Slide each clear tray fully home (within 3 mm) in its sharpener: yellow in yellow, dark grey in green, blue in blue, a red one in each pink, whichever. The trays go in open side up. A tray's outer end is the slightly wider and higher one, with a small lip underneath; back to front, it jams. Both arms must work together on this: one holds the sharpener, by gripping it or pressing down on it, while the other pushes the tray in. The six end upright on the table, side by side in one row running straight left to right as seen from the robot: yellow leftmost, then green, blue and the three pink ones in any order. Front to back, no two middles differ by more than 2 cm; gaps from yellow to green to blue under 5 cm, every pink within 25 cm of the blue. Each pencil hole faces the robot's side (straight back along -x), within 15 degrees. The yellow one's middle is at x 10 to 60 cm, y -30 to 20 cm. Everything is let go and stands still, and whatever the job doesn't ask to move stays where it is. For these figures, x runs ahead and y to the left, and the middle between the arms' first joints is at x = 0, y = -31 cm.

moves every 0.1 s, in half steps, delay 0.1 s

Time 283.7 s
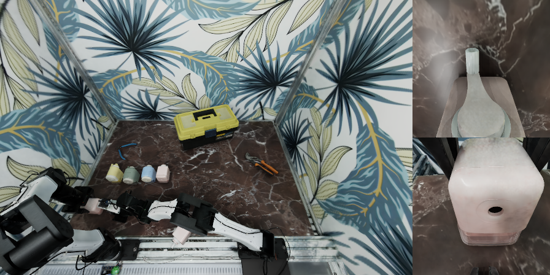C551 R384699297408538505505501600009 L369688300507600500504499600053

R497486503 L514508496498500491490
R496488501 L514508496498502493490
R496488501 L514508496498502493490
R496488501 L514508496498500491490
R498490501 L514508496498500491490
R496490501 L514508496498502493490
R496492499 L514508496498502493490
R498494499 L514508496498500491490
R498494501 L514508496498500491490
R498494501 L514508496498502493490
R498496499 L514508496498502493490
R498496499 L514508496498500491490
R498496499 L514508496498500491490
L514508496498500493490
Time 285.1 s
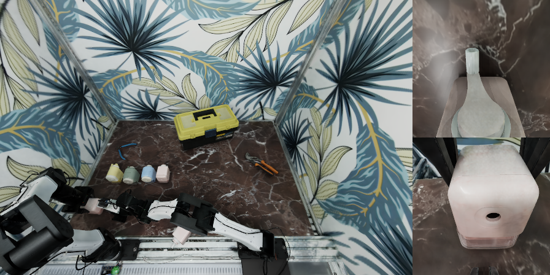C551 R384697297407537505506501600009 L369688300507600500504499600053

L514508496498502493490
R514480496504498493540 L514508496498502493490
R528460491507496483540 L514508496498502491490
R553454482513494470533 L514508496498500491490
R574462476517490457512 L514508496498500493490
R567502478514492458506 L514508496498502493490
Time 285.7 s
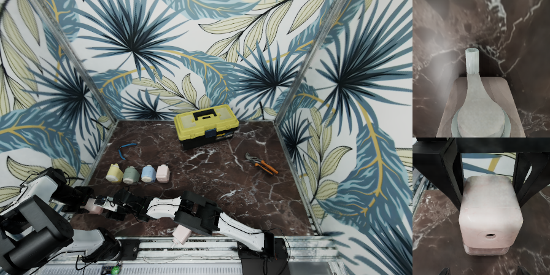C551 R387686297408539505505497600056 L369688300507600500504499600053

R574532468514490452500 L514508496498502491490
R581556459513488448500 L514508496498500491490
R594566451515484442500 L514508496498500493490
R594548449517482444500 L514508496498502491490
R596536451518480447500 L514508496498502491490
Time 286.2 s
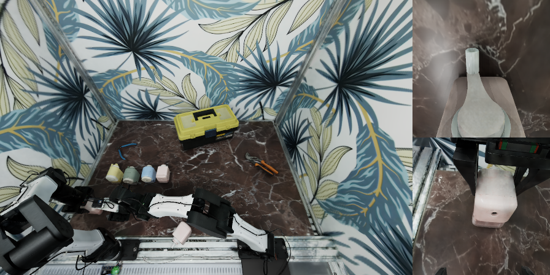C551 R398679294417555505498488599059 L369688300507600500504499600053

R597538454518480447500 L514508496498500491490
R603550454516480446500 L517496492497500491490
R605558454517478444500 L520486489495500490490
R609562455517476442500 L522474490495500488490
R609558457517476444500 L522462488495500488490
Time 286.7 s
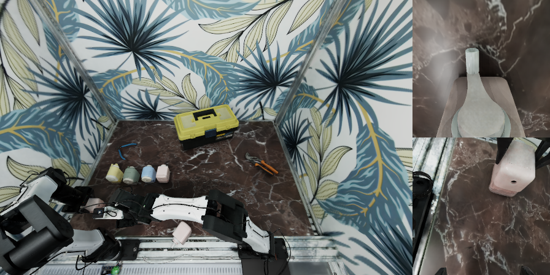C551 R411675288430571505486479597059 L370687299509600500504500600053

R609554457514476446500 L515436506496508493490
R608552461513476448500 L507414527499514498490
R589550466509480455500 L504420528500516500490
R586550469509480457517 L515424525497520497490
R586550471509480457517 L528426517492522493490
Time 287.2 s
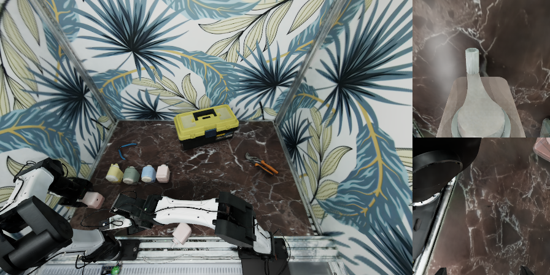C551 R424675283444583505471475592063 L371677304510599500511499599053

R588546470509480457509 L533416522490526493490
R591540469509478457500 L533414535495530496490
R593538469509478457500 L537420538498532499490
R592538471506478458500 L537430538498532499490
R594538472507478456500 L541438539500532500490
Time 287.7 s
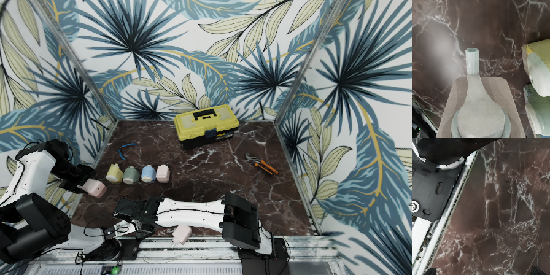C551 R433675280456590505459475588075 L377665314510599497530500595053

R598538471507476454500 L543444544501534502490
R591536473507478456500 L541452539501530502490
R596534472505476456500 L547458539503532503490
R600530473505476454500 L550460542506532502490
R595530476505476456500 L547464537506530502490
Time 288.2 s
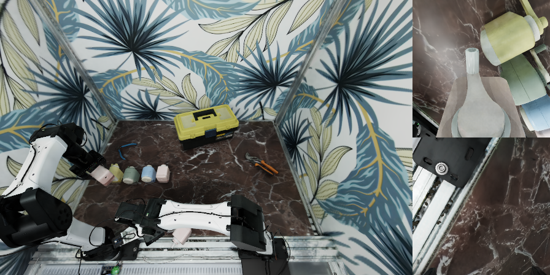C551 R443674277468595506448478582075 L387657325509600498551498586053

R597526475505476456500 L551468540506532502490
R599526475505476456500 L555472541506532502490
R596524478505476456500 L556476537506532502490
R598522479505476456500 L560478537508532502490
R600520480504474453500 L563480535508532502490
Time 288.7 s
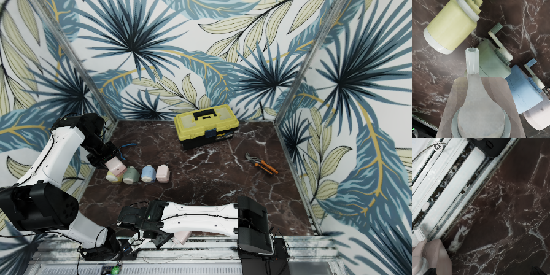C551 R453673275481598507437482575075 L399655334508600499569495572053

R597518481503476455500 L563480535510530503490
R596516480503476455500 L567482534510530503490
R593514482502476457500 L569482533510530501490
R593512482502478457500 L571482534510530501490
R582512483501480461500 L574484532510532501490
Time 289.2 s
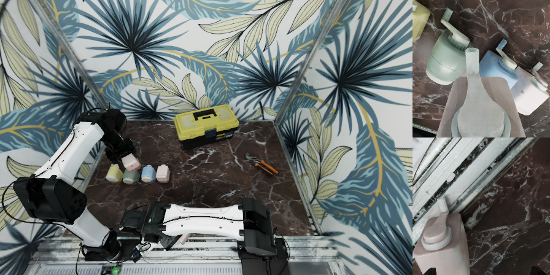C551 R462671274492599509427488568075 L415655339508600499583494555053

R575512485500482465500 L576486527510532501490
R569514485500484466500 L578486525510532501490
R560516487501486469500 L580488519510530501490
R554518487500488471500 L580490518510530501490
R550520488500490473500 L573492513508528500490
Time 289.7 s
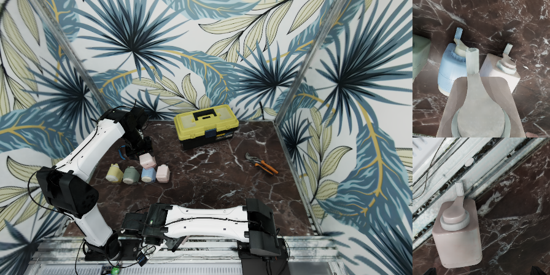C551 R466669273497599510423492563075 L433655342509600498593493536053

R547520489499492475500 L574494511508528500490
R545522490499494477500 L575496508506528502490
R545520490499494477500 L561494506506522502490
R540520491498494479500 L562502504503522503490
R531514493499496483500 L559512499501522504490
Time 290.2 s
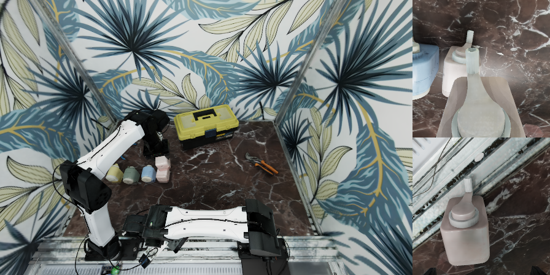C551 R469670272502600510421495562075 L449658342508600496598493517053

R520510496500498487500 L544508500501518504490
R511508499498498491500 L542520498501516504490
R504508499 L539528503501514504490
R498508499 L538540507503514505490
R496508501 L535552508501512504490
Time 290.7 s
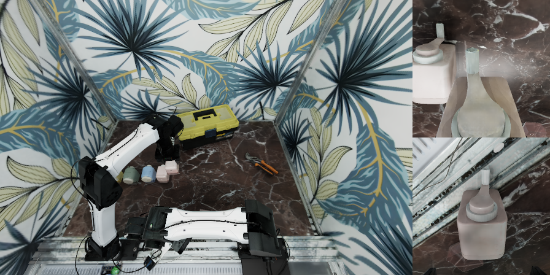C551 R473671271508599509420501560075 L460665339505600492600495506053

R496506501 L522554511503508503490
R496504501 L510554509503506503490
R496498501 L499550504501504504490
R495498503 L496546501498504506490
R495498503 L495530503500504506490
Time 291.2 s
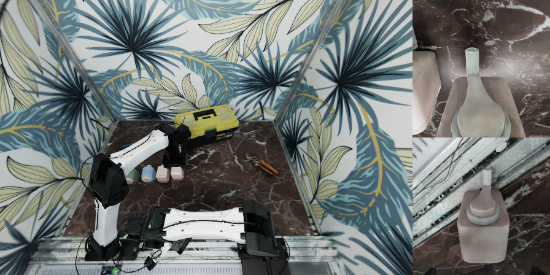C551 R473672271509599509420502560075 L464677338502599488600498502053

R495498503 L498522508
R495498503 L499518512506502502490
R495498503 L499518512506502502490
R496498501 L495520509
L497516512
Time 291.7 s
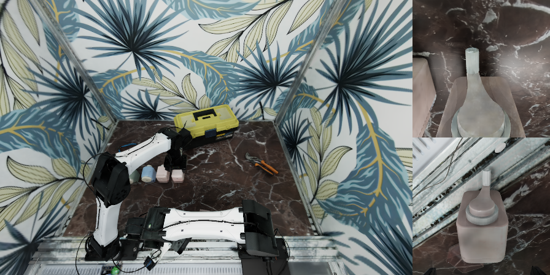C551 R473672271509599509420502560075 L464683338501599487600499501053

L497514510
L495512509
L495512509
L495510509
L495508509
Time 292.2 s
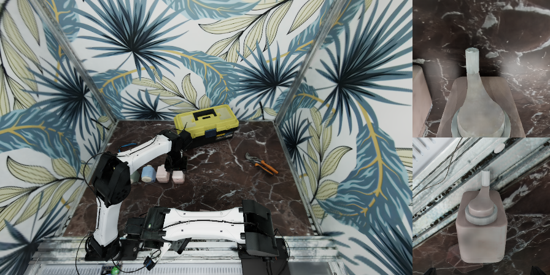C551 R473672271509599509420501560075 L464686338502599488600498501053

L494508507
L494506507
L492506506
L494504507
L494504507
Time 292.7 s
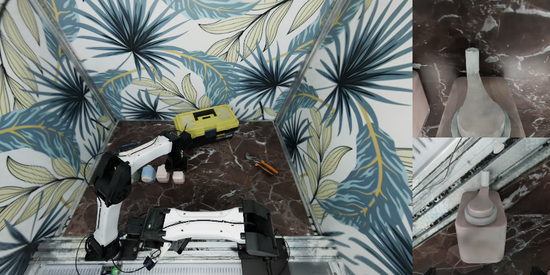C551 R472672271508599509420501560075 L464687338502599488600498501053

L494502507
L494502507
L494502507
L494502507
L494502507
L494502507
L494500507
L494500507
R493524502500498506500 L494500505502500501522
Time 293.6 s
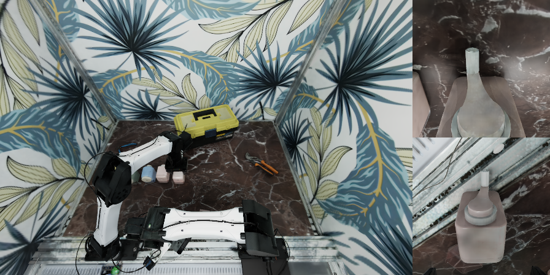C551 R472672271508599509420501560075 L464688338501599489600499500053

R484548504501496511500 L497498503500498500522
R493570504502496507500 L499498502500498500520
R499574502501496504500
R503562503 L500488494
R507554504500496500500 L498478491496498499500
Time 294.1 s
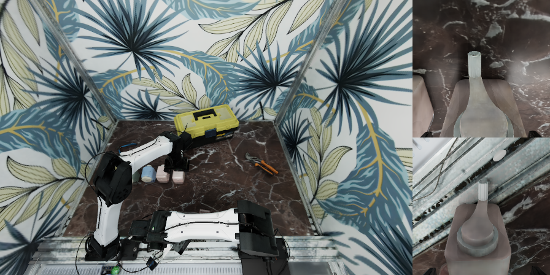C551 R472681271506599510419499559075 L463688339499599490600501500074

R507542504 L497464489
R509532505501498498500 L496450486494500500500
R512524503 L497438489
R514516502499500496500 L496430486
R514512502 L496428486
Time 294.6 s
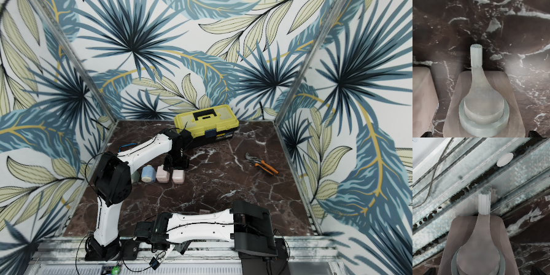C551 R472687271505599510419498558075 L463683339499599489600501500074

R514512502 L496428486
R514510502 L476426495499492498500
R514510502 L453430503499486496500
R512510501500498494460 L424444503499478498500
R510508501499498496460 L411442505502474494500
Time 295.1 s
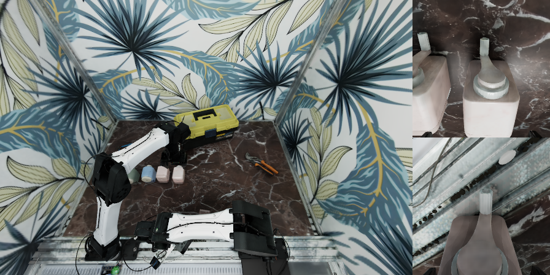C551 R473688271506599510419499558067 L460675341499599488600502503074

R506506500501500498460 L421444499504478495500
R506504500501500498460 L421458491504478495500
R506504500501500498460 L420470487501478496500
R504504499501500498460 L425480486501480496500
R504504499 L424480488506478495500
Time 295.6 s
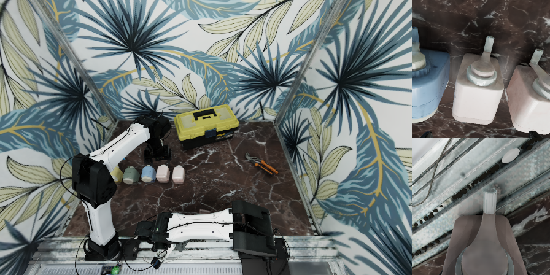C551 R473688271506599510419500558053 L442670342500599488598502520074

R504504499 L425484486508478494500
R504504499 L434484484508480494500
R506488508499510498490 L437486481507480496500
R507472519499522496490 L442490477506482495500
R509452532500538494490 L463490478503488497500
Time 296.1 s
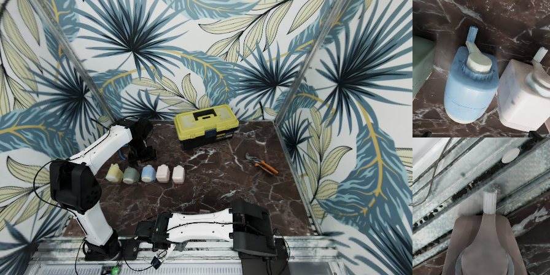C551 R473688272507599509419500559053 L426671339502599488594502535074

R506432542499550496490 L483486489506494495500
R498422543499552502490 L501482498507498496500
R498424543499552502490 L503482497507500496500
R502434542499552502490 L504482495506500495500
R503440540498552501490 L504482495506500495500
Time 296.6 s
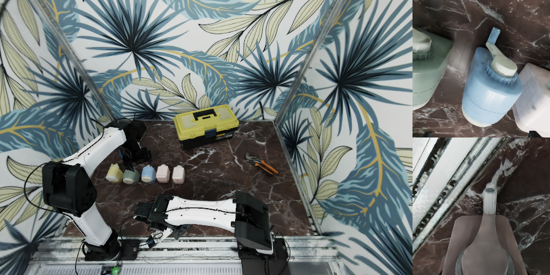C551 R473679282511599508438500579053 L422671338502599488592503539074

R505446539497554503490 L504484495
R505448539497554503490 L506490495
R506452537498552506490 L503498497
R506454537498552506490 L503502497
R506458537498552506490 L502502499
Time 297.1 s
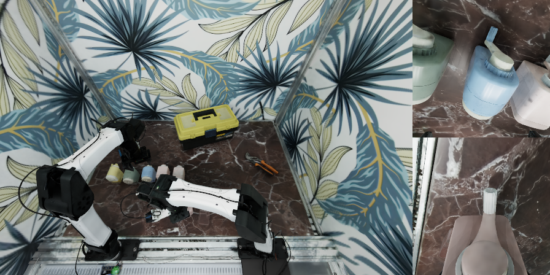C551 R475672292512599505466499594053 L422669338503600491592501539074

R505460539498552506490
R501468525498538506490
R502470521498536506490
R501472519498534506490
R498472520498534506490
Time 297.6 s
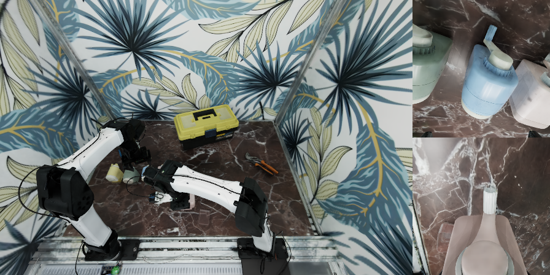C551 R477668299512599502491499600053 L422669337504599491592500539074

R495474515498526506490
R496474513498522506490
R497476510498520506490
R497476512500522508490
R498476514500522508490
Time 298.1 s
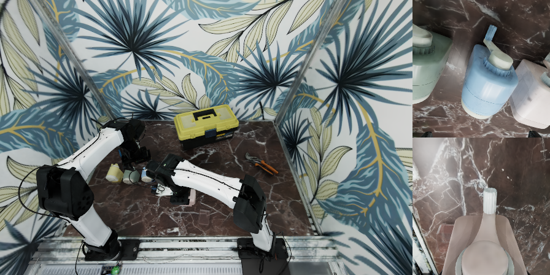C551 R478667303512599500505499600053 L422669337504599491592500539074

R496474513500522508490
R494474513500520508490
R492474506500514508490
R491478502500510506490
R490480497500506506490
